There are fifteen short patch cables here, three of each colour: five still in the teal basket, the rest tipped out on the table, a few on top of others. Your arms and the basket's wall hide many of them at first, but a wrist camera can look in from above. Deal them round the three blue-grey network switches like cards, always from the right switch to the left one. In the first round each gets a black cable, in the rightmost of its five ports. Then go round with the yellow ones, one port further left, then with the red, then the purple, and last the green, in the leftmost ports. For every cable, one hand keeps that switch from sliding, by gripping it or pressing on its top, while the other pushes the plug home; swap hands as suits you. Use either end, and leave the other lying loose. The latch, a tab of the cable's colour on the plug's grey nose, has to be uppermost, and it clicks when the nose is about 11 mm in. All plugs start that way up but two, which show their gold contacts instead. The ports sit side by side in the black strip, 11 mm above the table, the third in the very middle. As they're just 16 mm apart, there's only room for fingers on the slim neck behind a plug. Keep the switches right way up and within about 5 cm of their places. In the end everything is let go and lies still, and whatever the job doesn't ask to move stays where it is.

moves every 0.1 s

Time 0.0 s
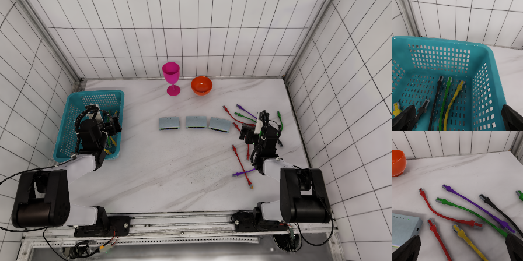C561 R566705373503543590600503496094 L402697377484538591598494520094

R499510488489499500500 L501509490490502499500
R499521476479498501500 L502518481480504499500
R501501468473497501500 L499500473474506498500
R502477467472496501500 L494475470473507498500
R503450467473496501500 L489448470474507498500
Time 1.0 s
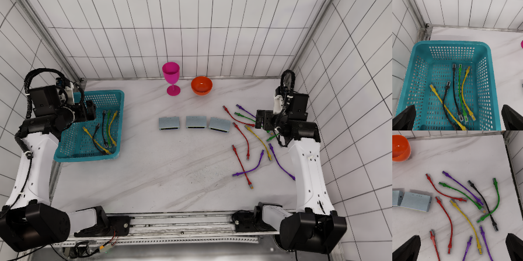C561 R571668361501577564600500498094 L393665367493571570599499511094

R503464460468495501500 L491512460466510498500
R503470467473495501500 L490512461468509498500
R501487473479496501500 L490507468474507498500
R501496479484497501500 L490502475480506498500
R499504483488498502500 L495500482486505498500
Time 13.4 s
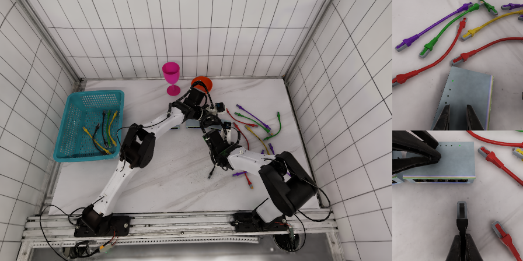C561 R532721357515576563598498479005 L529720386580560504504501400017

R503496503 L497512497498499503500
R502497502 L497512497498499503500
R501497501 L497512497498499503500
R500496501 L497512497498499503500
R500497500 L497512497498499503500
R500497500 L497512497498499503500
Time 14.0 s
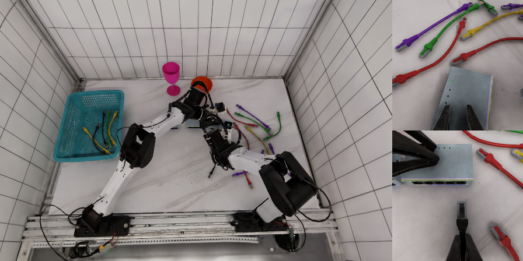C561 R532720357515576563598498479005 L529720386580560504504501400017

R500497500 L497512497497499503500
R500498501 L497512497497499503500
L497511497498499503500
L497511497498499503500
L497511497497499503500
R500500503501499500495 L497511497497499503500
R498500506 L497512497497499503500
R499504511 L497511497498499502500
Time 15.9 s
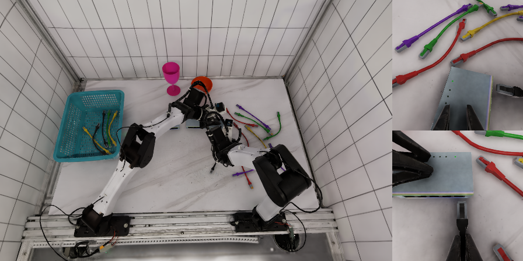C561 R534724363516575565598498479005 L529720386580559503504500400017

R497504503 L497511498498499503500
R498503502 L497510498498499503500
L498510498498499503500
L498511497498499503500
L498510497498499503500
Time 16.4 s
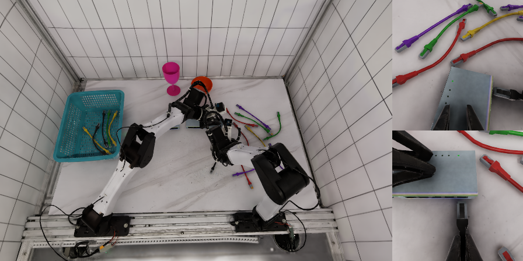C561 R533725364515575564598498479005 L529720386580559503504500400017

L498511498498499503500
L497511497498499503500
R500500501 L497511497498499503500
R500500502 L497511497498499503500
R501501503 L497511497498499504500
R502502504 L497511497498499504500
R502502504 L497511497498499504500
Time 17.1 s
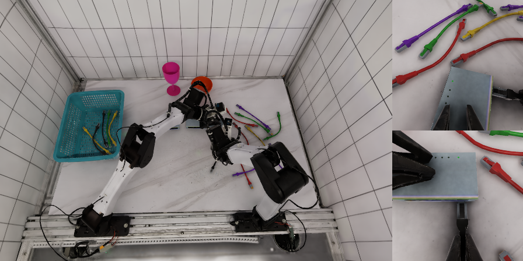C561 R534725365515575564598498479005 L529720386580559503504500400017

R501501504 L498510497498499503500
R500499503 L498510497498499503500
L497510498498499503500
L497511498498499503500
L498510497498499503500
L498510498498499503500
L497510497498499503500
L497510498498499503500
L498511497498499503500
L497511497498499503500
L497510497498499503500
L497511497498499503500
L497511497498499504500
L497511497498499504500
L497511497498499504500
L498511497498499503500
R500500501 L498510497498499503500
R500500502 L497510498498499503500
R500500504 L497511497498499503500
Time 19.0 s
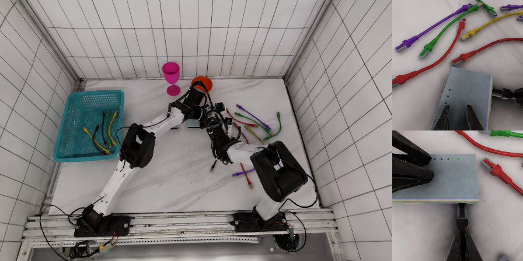C561 R534725365515576564598498479005 L529720386580559503504500400017

R501499506 L497511497498499503500
R502499508 L497511497498499503500
R502499508 L497511497498499504500
R502499507 L497511497498499504500
R501499506 L497511497498499504500
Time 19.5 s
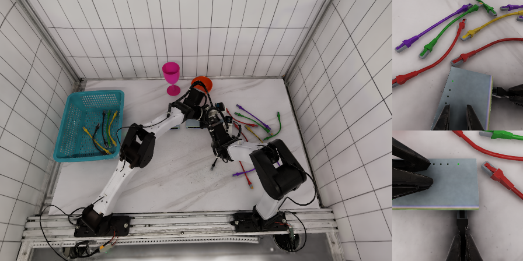C561 R535726367515576563598498479005 L529720386580559503504501400017

R501498505 L498510498498499503500
R500499503 L497510498498499503500
R500499502 L498510497498499503500
R500499502 L497510497498499503500
R500499502 L497510498498499503500
R500499502 L497511497498499503500
R500499502 L497511497498499503500
R500499502 L497511497498499503500
R500499502 L497511497498499504500
R500499502 L497511497498499504500
R500499502 L497511497498499504500
R500499502 L497510498498499503500
R500499502 L497511497498499503500
R500499501500500500514 L497511497498499503500
R500500500500500501505 L497510497498499503500
L497510497498499503500
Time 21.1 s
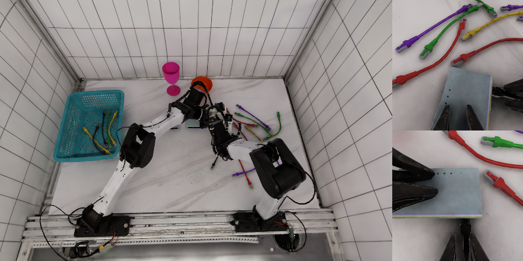C561 R534724370514574566598500479012 L529720386580559504504501400017

R503504494 L497510497498499503500
R503501491498500499500 L497505497498499503500
R503495491499500500500 L497499497498499503500
R501478494504500502500 L499482500500499501500
R499460497509499505500 L500466502502499500500
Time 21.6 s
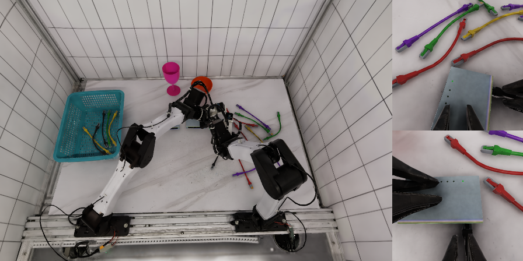C561 R534720372513572569598503479010 L529720386579561504505501400017

R498453498511499506500 L501459503503499498500
R499456497510499506500 L502452506505500496500
R501477493504500503500 L503453506505500494500
R501491492 L503453507506500493500
R502500491 L505454508507501492500
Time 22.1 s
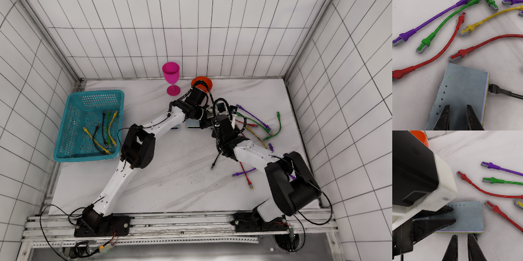C561 R532706374508563578597512480010 L528721384576565503506499400017

R502502491 L505454509507501492500
R502501491 L505453509507501492500
R501501491 L505454509507501491500
R501501491 L505456509507501491500
R502501493 L505459507506501492500
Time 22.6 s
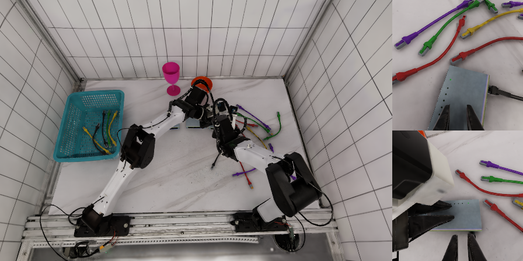C561 R533706373509564577597511480010 L529719385577564504506499400017

R502501495 L506461505506501493500
R501503496 L505466505505501493500
R500504497 L503477504504500495500
R500503498 L500493501
R500503498 L495500497498500502500
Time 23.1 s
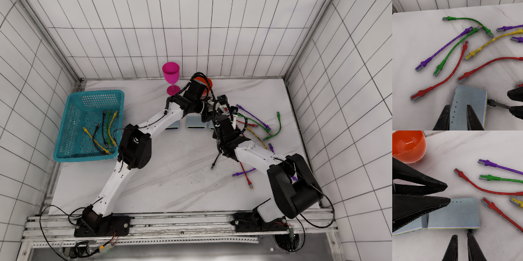C561 R533706372509564576597511479010 L531706387582557508504507400017

R500502499 L490502492494500504500
L485481491496498503500
L481456493499496501500
R494499502501495501500 L466447500502489500500
R489498504501490500500 L453450508503482499500
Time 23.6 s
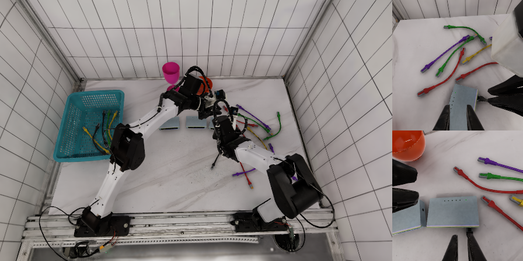C561 R533707371508565575597511480010 L525692383582556510507507401017

R479497507502476499505 L429480512499474502506
R469495511503464498505 L415503517497468504506
R465496515503453497500 L406518518494465506505
R462496517504445496500 L404518519495464506500
R460498517504441495500 L406513518496464505500
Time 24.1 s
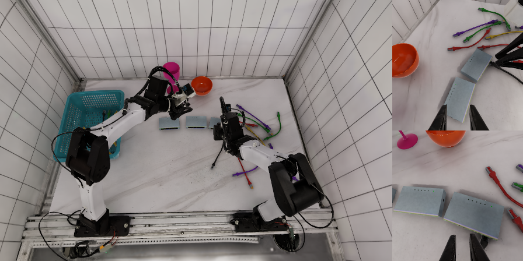C561 R527708375479567572597509521015 L491689385571561535543503410023

R458500517504438496500 L406509516497464504500
R457499516505436497500 L405509515497464503500
R459501512505436498500 L404510515496464503500
R464505514505443499500 L403512514495464503500
R468508515505450500500 L404513512494464503500
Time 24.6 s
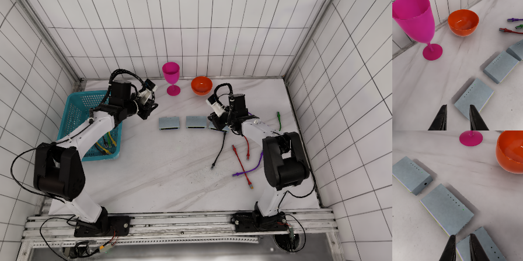C561 R516707386441565548565503576015 L453687389549563560577501436023

R476511512503464501500 L403515510493464503500
R483512508502475501500 L403515508493464503500
R490510499500484502500 L402517509494464502500
R493507497499490502500 L402519509495464502500
R495505496499493502500 L403530509496465501500
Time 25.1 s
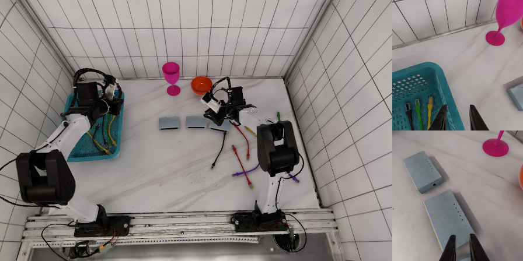C561 R511709389432564535545500589015 L415687393519565574597500475023

R496504498498495502500 L404538510497466501500
R496504499499496502500 L418554509496471500500
R496503500499496502500 L432568507494476500500
R497504499498497502500 L459573501492484500500
R498504499498498502500 L477569497492490500500
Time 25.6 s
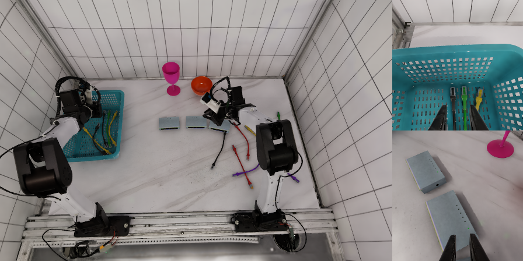C561 R511710389430563532542501591015 L388702395498567575600499504023

R499502499 L489552495494494500500
L492539495495495501500
L492529495495495501500
L492525496495496501500
L493526495494496501500
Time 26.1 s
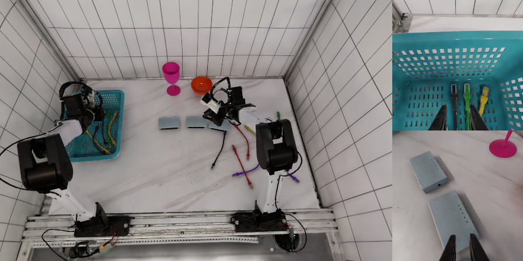C561 R510710389429563531541502591015 L388707395497567574600499505023

L493526494494496501500
L493526494494496501500
L493526494494496501500
L494524493494497501500
L496516494496497500500
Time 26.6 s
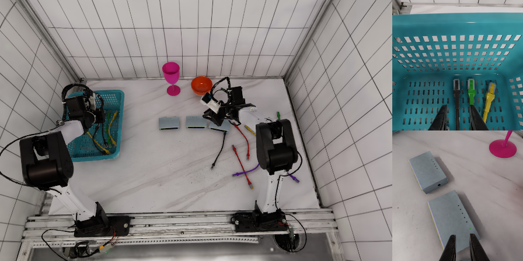C561 R510710389429563531541502591015 L387713393495570571600499508023

L498506497
hold
hold
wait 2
L501501504
L500502509501499500500
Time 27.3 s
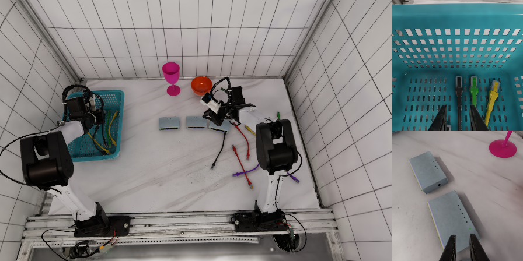C561 R510710389429563531541502591015 L386714393494571570600499510023

L500509512502499501500
L500513514503500501500
L501517512503500501500
L501520509
L503519505501501500500
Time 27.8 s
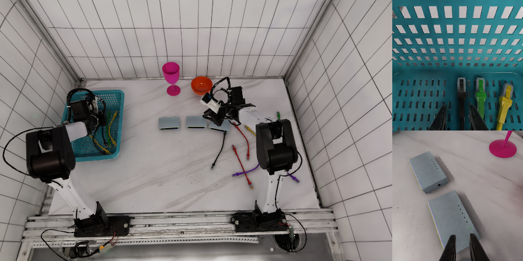C561 R510710389429563531541502591015 L385723395493571570599499511023

L503518501
L503510501
L503504502
L504501503
L504501502
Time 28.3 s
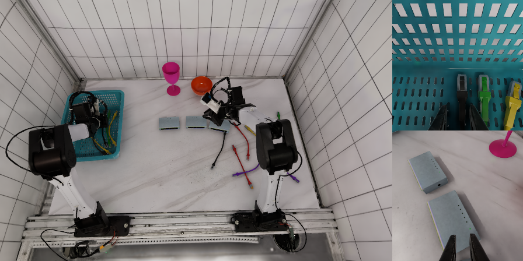C561 R510710389429563531541502591015 L385726395493570571599499511023

L504502501
L503503500
L503503500
L503503500
L503502500
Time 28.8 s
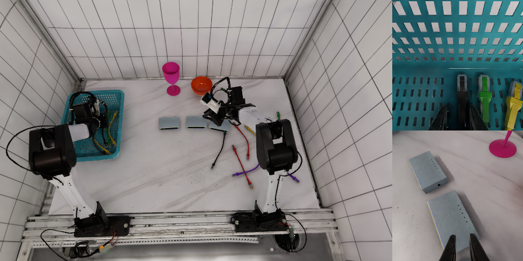C561 R510710389429563531541502591015 L385726395493570571599499511023

L503501500
hold
hold
hold
hold
L500500500499500500477
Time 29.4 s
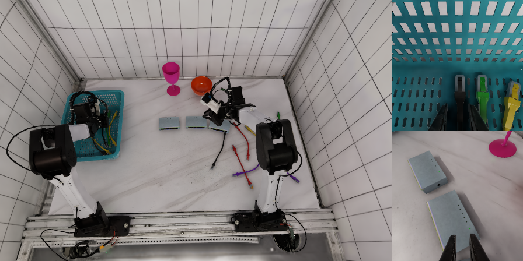C561 R510710389429563531542502591015 L386726395493570571599499511016

L500500499499500500477
L500500499499500500492
L500500499499500500495
L500501499498500500495
L500502498498500500495
L501498494495500499495
L502494490493500498495
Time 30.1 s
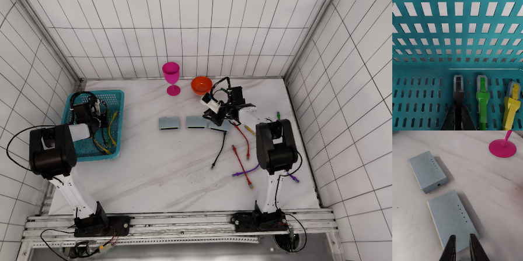C561 R510710389429563531542502591015 L386726395493571570599499511006

L503474487492500498495
L503453485491500498495
L502427489494500499495
L500406498
L499397501503499501495
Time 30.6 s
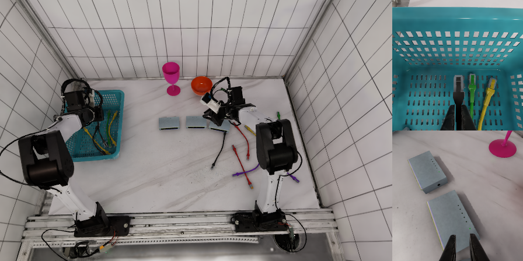C561 R510710389429563531542502591015 L386707393494576565599499510006

L499400498503498501495
L508413493503497501495
L517423490504496501495
R500500499501499500500 L540446478504496500495
L556461469504495500495
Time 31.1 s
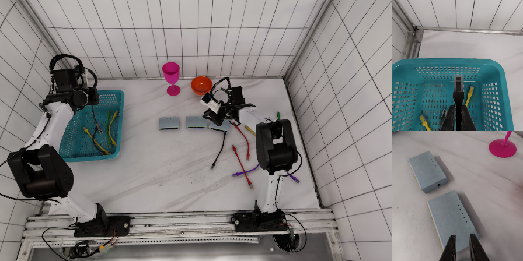C561 R510710389429563531542502591015 L395680393493573568599500510006

R500501498501498500500 L568475461503495500495
R500501498501497500500 L570484457502495500495
R500504498501497500500 L567489458503494500495
R500508498 L565490459503492500495
R500510498 L564489460504492500495
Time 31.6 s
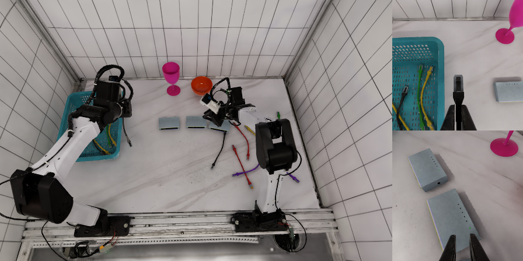C561 R510711389429563530540501592015 L431678377496573568600501504006

R500512499 L564487461504492499495
R500513498 L562489461504492499495
R500515497 L561489461504491499495
R500516495 L562487464504492500495
R500516495 L564487468505492500495
